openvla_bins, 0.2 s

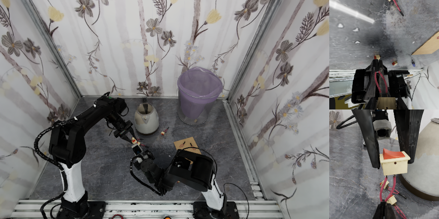R -143 216 832, -52 -51 68, 82 -52 24, 5. L -164 157 802, 54 77 35, 75 -62 22, 21. Camera 864, 2 -65 -76

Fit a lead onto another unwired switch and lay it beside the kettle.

129 128 129 128 128 128 0 128 128 128 128 128 128 0
